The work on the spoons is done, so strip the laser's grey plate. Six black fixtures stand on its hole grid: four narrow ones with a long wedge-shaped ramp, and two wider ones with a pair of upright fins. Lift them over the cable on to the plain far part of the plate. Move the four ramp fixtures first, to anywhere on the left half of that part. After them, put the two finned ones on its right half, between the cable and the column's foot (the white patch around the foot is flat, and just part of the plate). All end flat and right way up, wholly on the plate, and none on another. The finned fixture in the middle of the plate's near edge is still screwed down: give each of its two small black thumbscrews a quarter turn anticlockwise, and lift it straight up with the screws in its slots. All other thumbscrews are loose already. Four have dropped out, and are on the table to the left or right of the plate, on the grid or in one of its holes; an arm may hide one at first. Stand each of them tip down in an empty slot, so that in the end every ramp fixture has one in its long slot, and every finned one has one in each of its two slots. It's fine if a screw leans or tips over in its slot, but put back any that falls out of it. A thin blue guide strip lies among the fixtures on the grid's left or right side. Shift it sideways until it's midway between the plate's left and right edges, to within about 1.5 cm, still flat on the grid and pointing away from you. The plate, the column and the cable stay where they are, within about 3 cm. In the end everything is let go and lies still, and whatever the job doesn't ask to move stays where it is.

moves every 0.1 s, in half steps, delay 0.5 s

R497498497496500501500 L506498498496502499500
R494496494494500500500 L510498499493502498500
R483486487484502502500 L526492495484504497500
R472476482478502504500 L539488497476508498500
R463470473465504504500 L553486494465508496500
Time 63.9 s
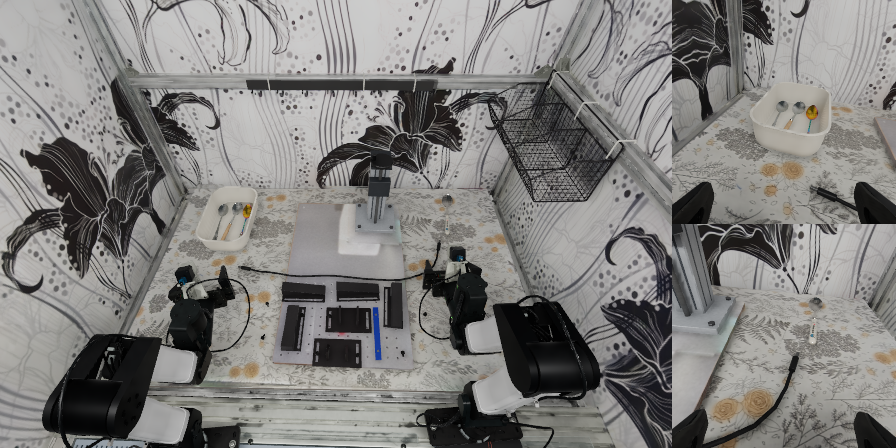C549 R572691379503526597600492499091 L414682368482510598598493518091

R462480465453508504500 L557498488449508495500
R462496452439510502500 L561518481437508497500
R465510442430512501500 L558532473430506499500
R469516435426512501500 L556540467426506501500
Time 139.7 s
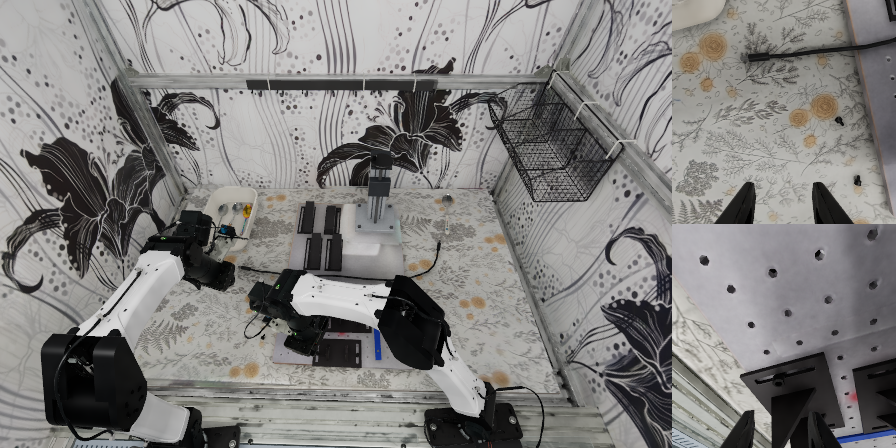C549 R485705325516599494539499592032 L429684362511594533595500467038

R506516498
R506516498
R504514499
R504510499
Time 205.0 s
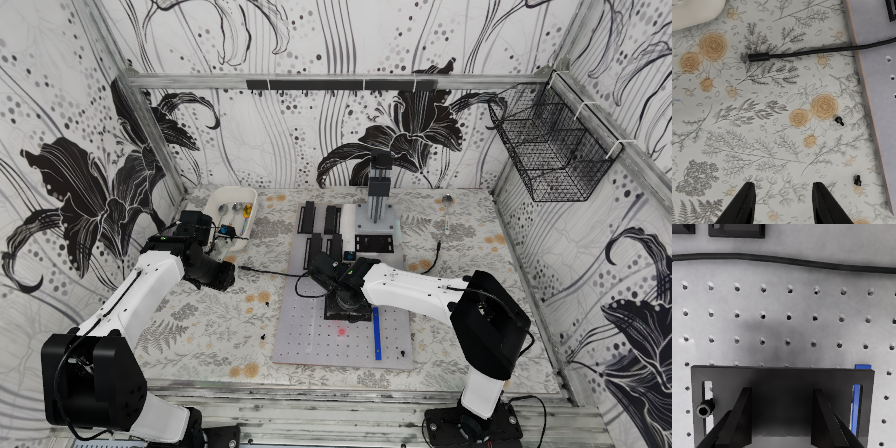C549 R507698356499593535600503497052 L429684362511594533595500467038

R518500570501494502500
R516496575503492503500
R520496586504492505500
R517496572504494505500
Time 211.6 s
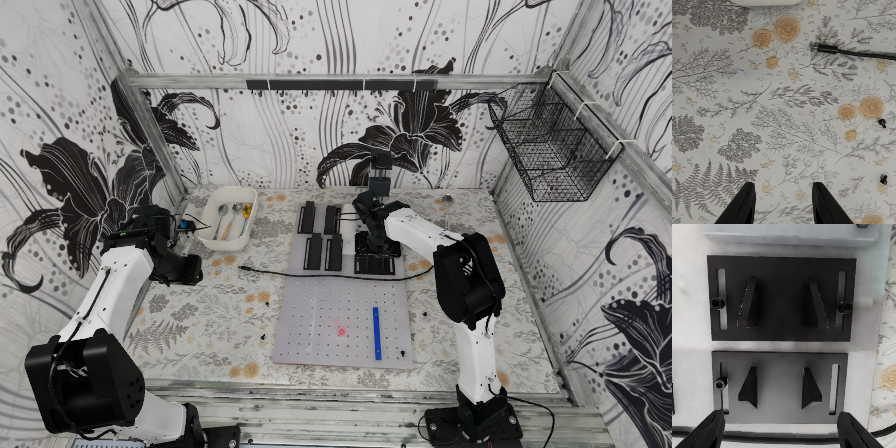C549 R527699392502595530600498497069 L409678361504594533600499491038

R504496416483498506500 L496484501
R503492418486500507500 L498490501
R504494414486500507500 L498496501
R510502395481500507500
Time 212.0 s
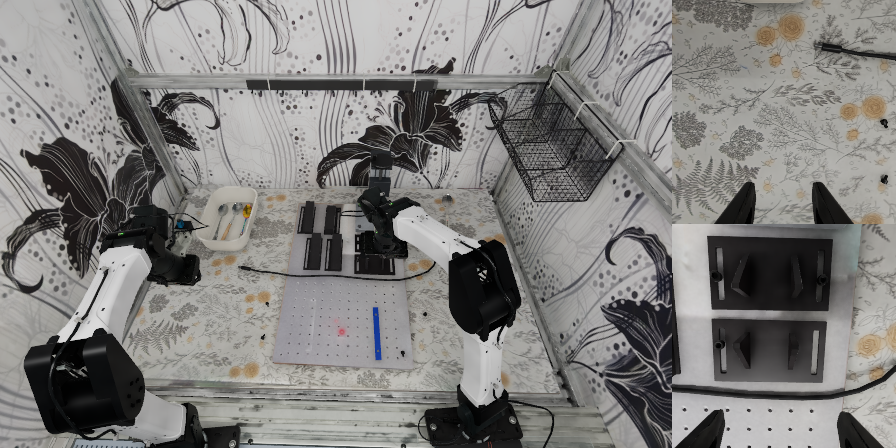C549 R530695383503597525600498497069 L409678361504594533600499492038

R506498415486500507500
R506498415484502508495
R507502413483502506495
R508506397480500505490
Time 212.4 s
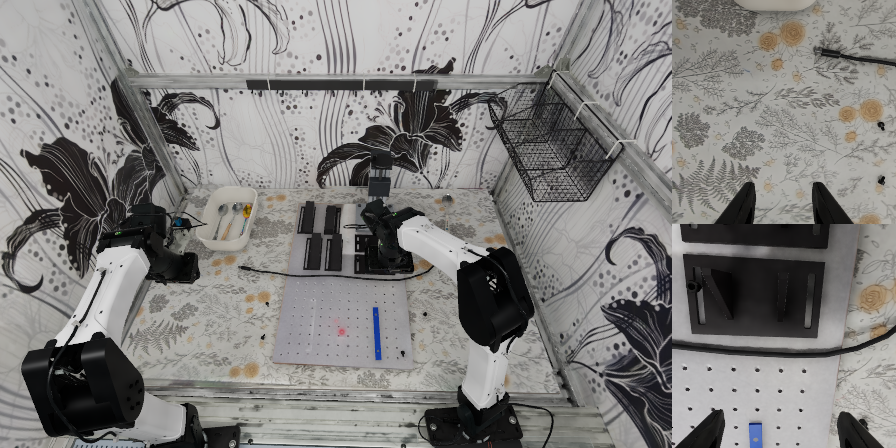C549 R532696372502598517600498499069 L409676361503594535600499493038

R505500413483500506490
R507500413483502506490
R510502409481502507490
R513508394479502505490
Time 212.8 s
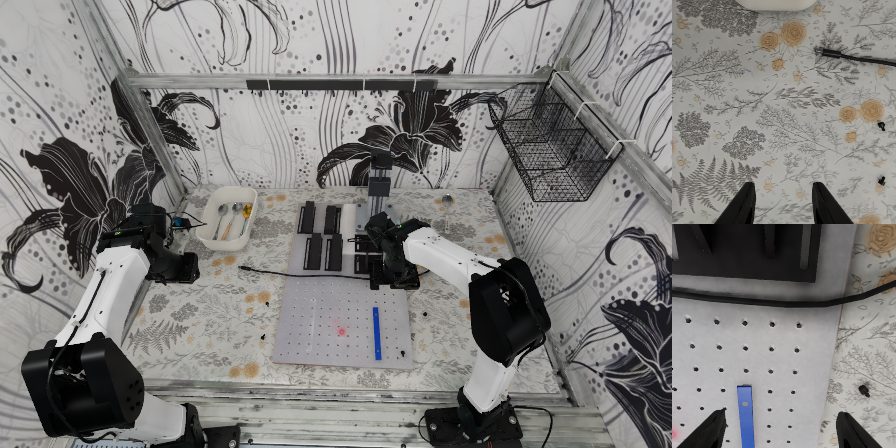C549 R534698360502600510600498500065 L409676361503594535600499493038

R511504411482502504490
R509504418480502503490
R508506425478502504490
R509510425475502502490
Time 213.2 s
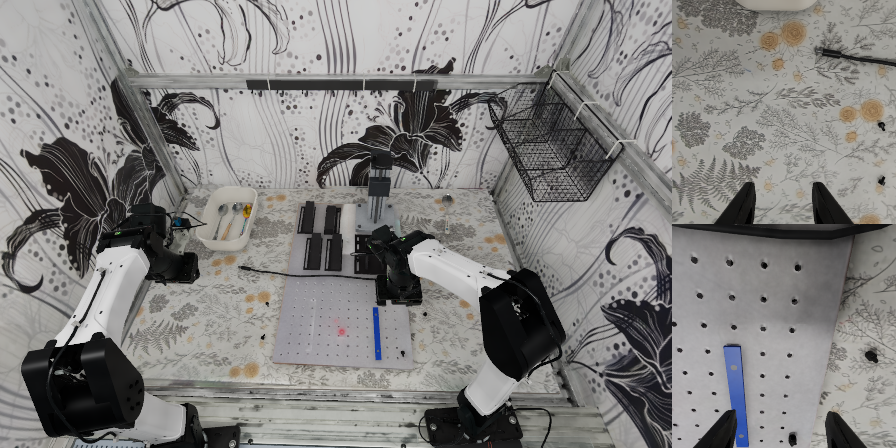C549 R536700349501600503600499501050 L409676361503594535600499493038

R508506427476502504490
R506500445482502504493
R504500452478504504500
R506504456475502502500
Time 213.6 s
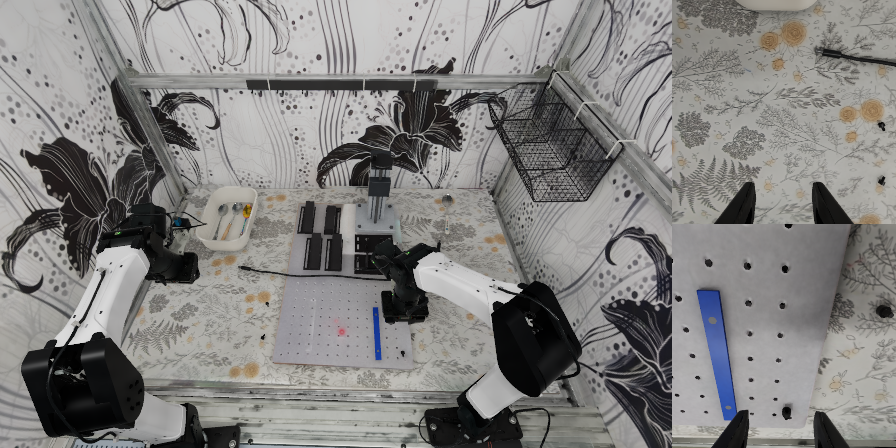C549 R537701339501600496600499502037 L409676361503594535600499493038

R506508456471502502500
R507510455470502500500
R506504462475502502500
R506504468471502502500
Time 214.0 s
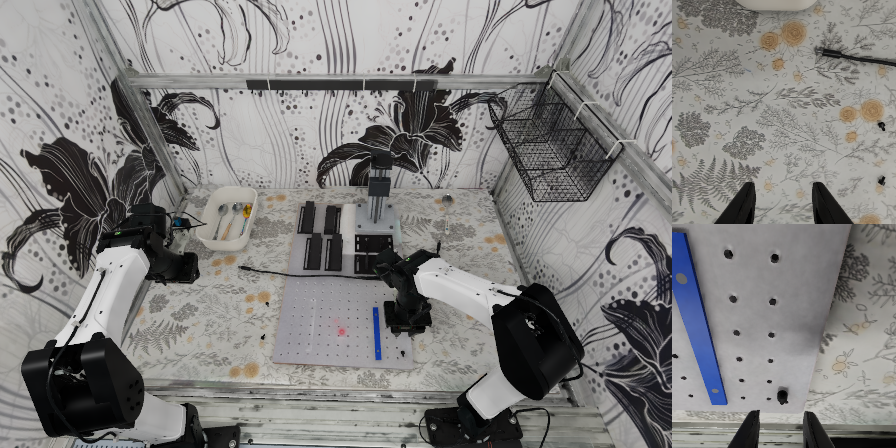C549 R538703333500599487600500502025 L409676361503594535600499493038

R505506473466502501500
R504504475469502502500
R500498477476500504500
R498490477480500505500
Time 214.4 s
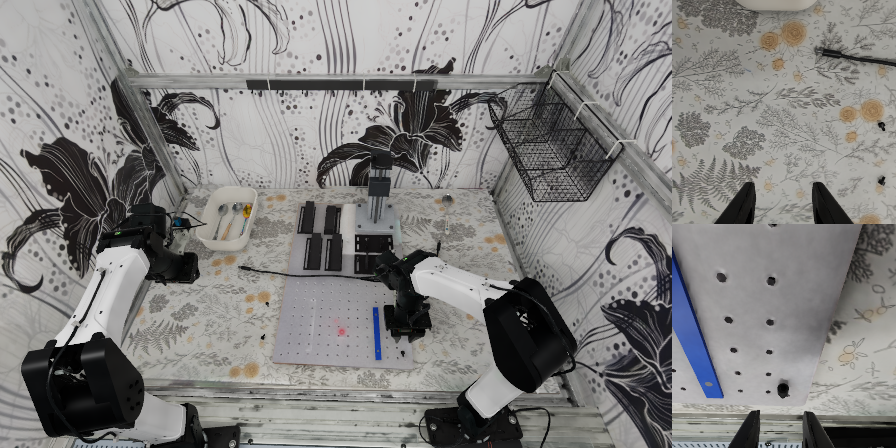C549 R538705329500597478600500501025 L409676361503594535600499493038

R498490477484500503500
R499490479486502503500
R501488478488502502500
R501488478488502502500
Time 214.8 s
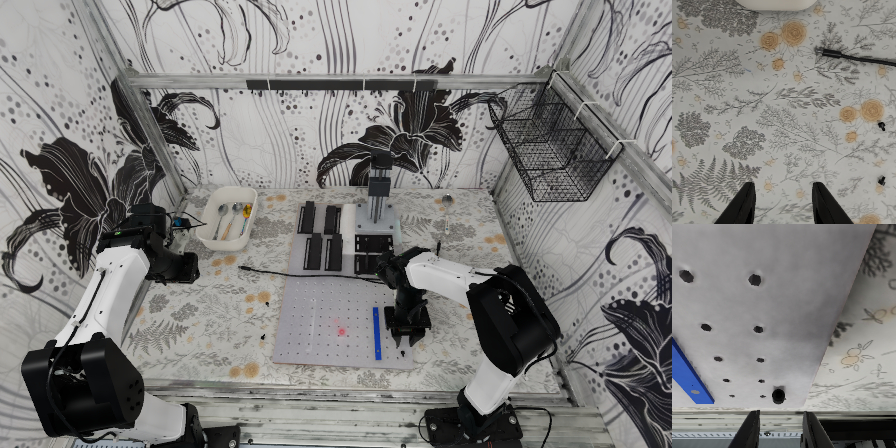C549 R539708328501594467600499501025 L409676361503594535600499493038

R502488480490502501500
R502490482490502501500
R500492487494502500500
R500496494
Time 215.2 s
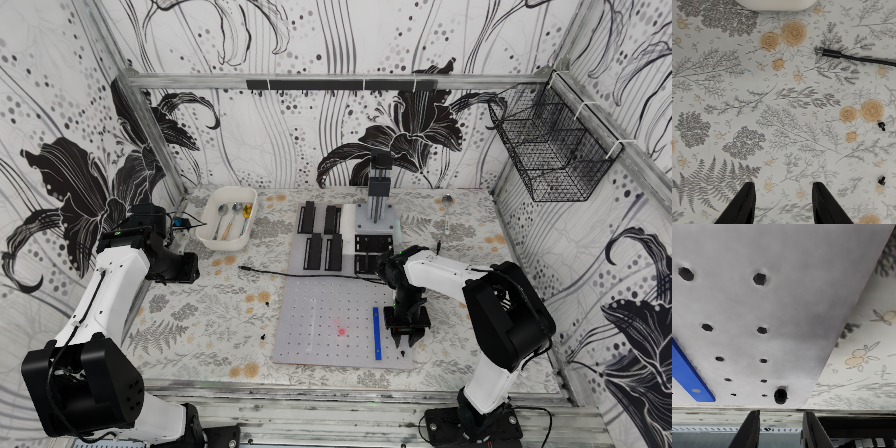C549 R539708328500594465600500501025 L409676361503594534600499493038

hold
hold
hold
hold
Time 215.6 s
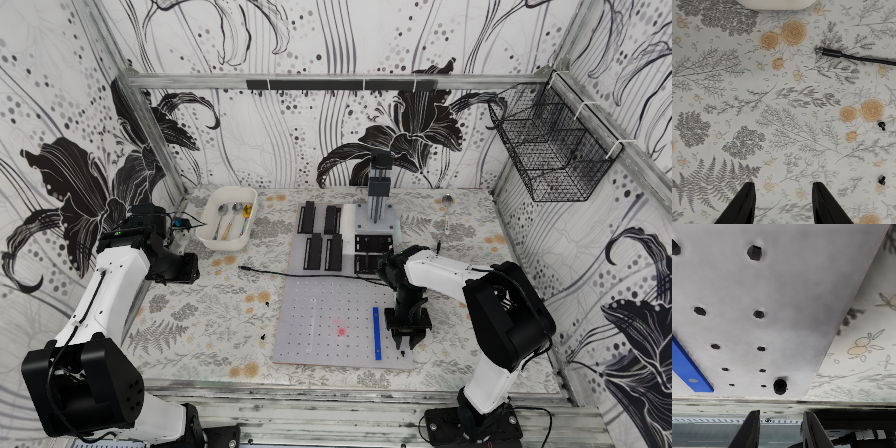C549 R539707326499592460600501501025 L409676361503594534600499493038

R501504502
R501506502
R498516501
R498524501
R498526501
R502530499
R501530497
R501530497
R501528496
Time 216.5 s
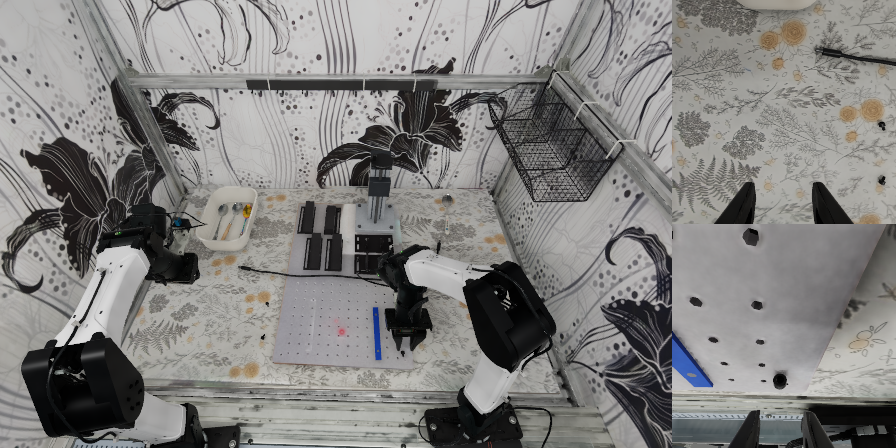C549 R539707326499592460600501500025 L409676361503594534600499493038

R501526496
R501524496
R501520496
R502516495
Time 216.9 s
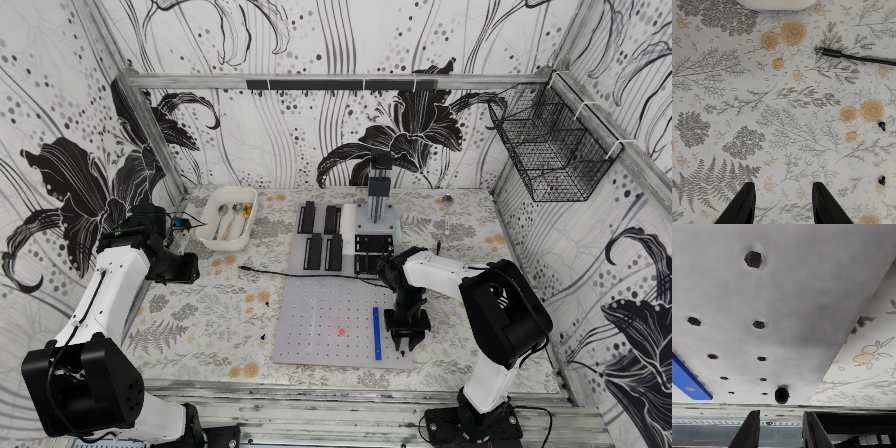C549 R539709326499592460600501500025 L409676361503594534600499493038

R502514495
R504514492
R502510495
R501506497
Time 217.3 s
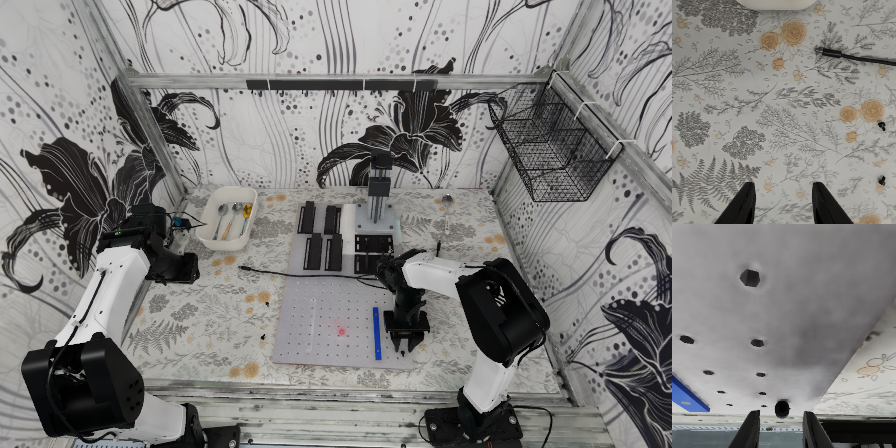C549 R539711327499592460600501500025 L409676361503594534600499493038

hold
hold
hold
hold
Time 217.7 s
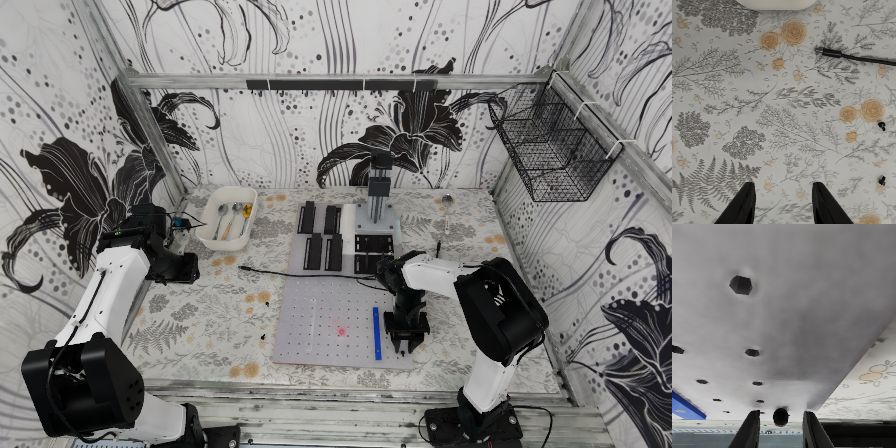C549 R539713326499592460600501500025 L409676361503594534600499493038

R499500498500498500495
R499500498500498500495
R499500498500498500494
R502500499500500500494
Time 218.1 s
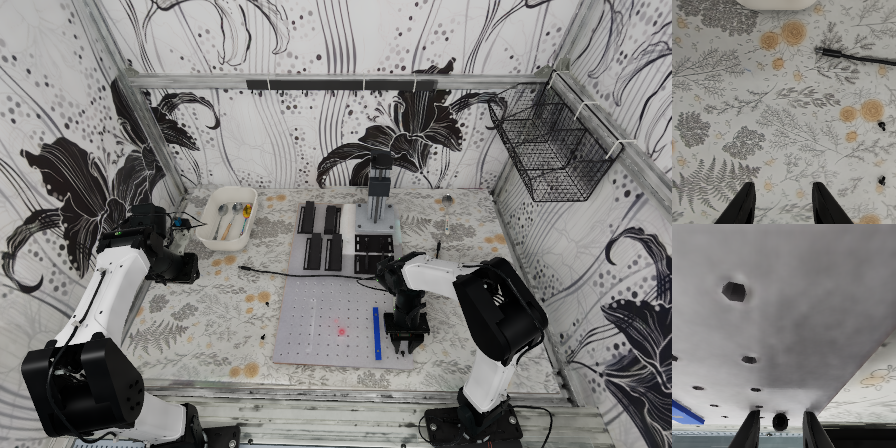C549 R539713326499592460600501500025 L409676361503594534600499493038

R502500499500500500494
R503500501500500500494
R503500501500500500494
R503500501500500500495
R503500501502500499495
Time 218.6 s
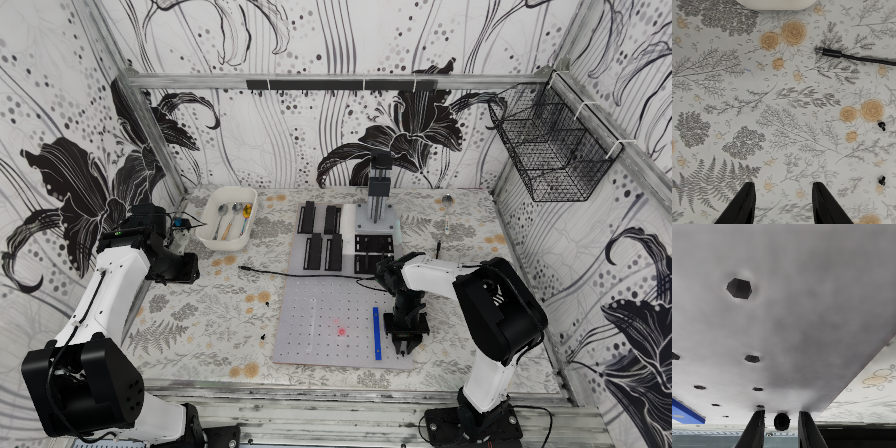C549 R539713326499592460600501500017 L409676361503594534600499493038

R503500501502500499495
R501500502502500499495
R501500502500500500495
R501500502500500500507
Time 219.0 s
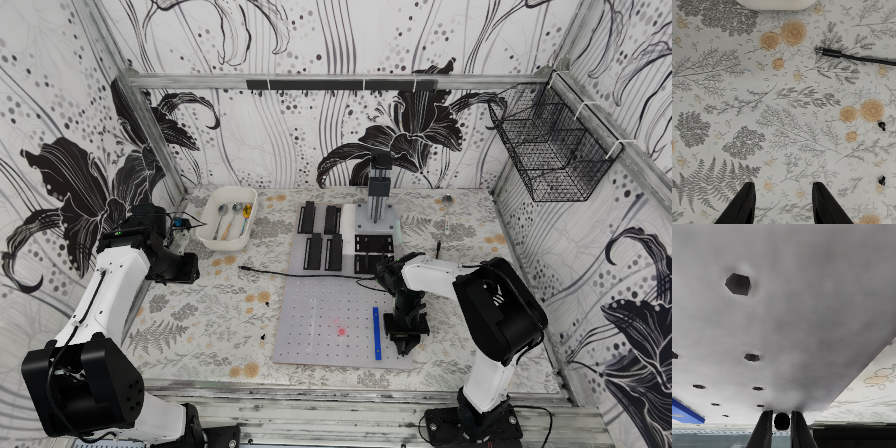C549 R539713326499592460600501500009 L409676361503594534600499493038

R501494502504500501500
R500488500506500500500
R501472502517500500500
R499456504525500500500
R490438514539500501500
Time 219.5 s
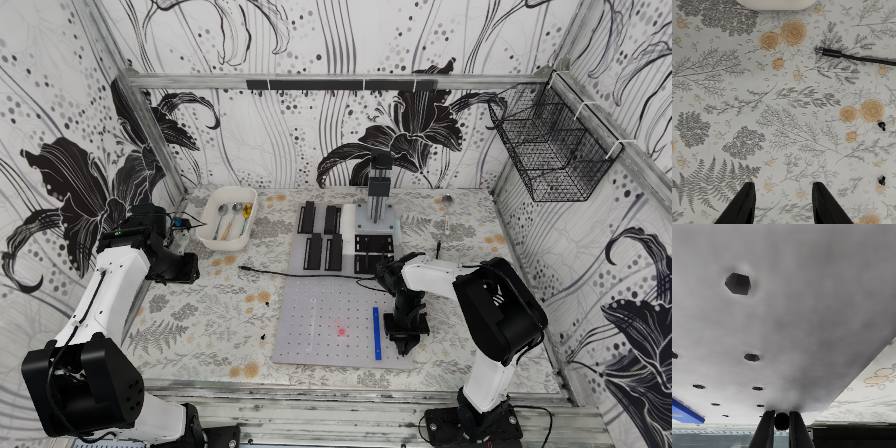C549 R539713326499592460600501500008 L409676361503594534600499493038

R485430518544502499500
R471440533548506498500
R458452549549508495500
R443468567547510496500
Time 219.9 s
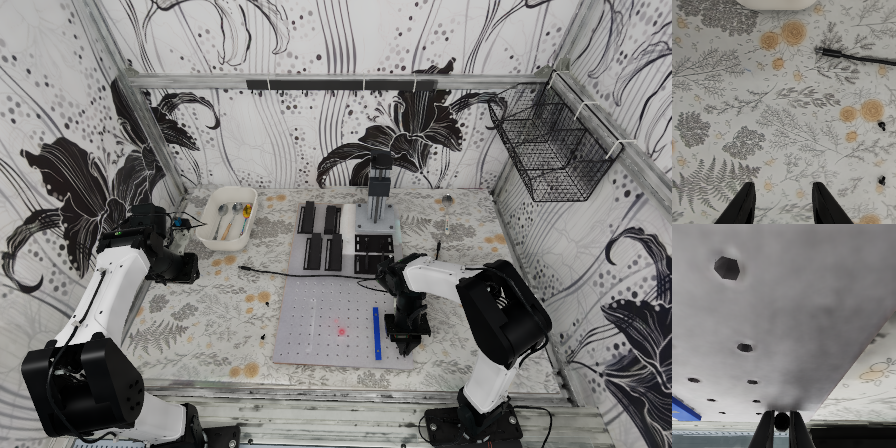C549 R539711325499594465600502500008 L409676361503594534600499493038

R429474587549512502500
R425480594548514504500
R423486595546514503500
R421484594546512503500
